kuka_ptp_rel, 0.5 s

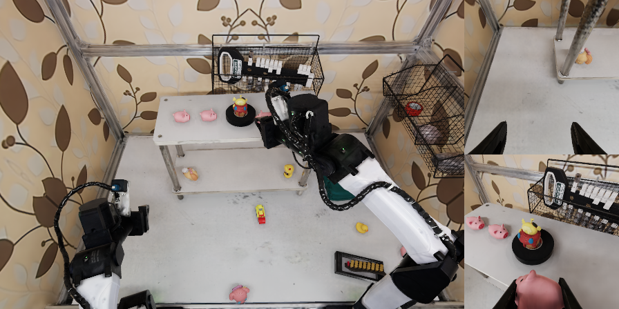R joints 39 94 108 -35 13 5, 387 -30 420, 84 41 -34, 43 -90 -1, 38. L joints 16 40 42 -41 13 10, 246 336 216, 81 0 -59, 0 -100 0, 65. Camera -117 51 882, 64 1 -77, -1 -100 -2

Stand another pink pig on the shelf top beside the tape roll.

R: PTP_REL {A1 -4.45, A2 12.22, A3 14.03, A4 -4.60, A5 2.93, A6 2.78}
R: GRIP(35.1)
L: GRIP(64.9)
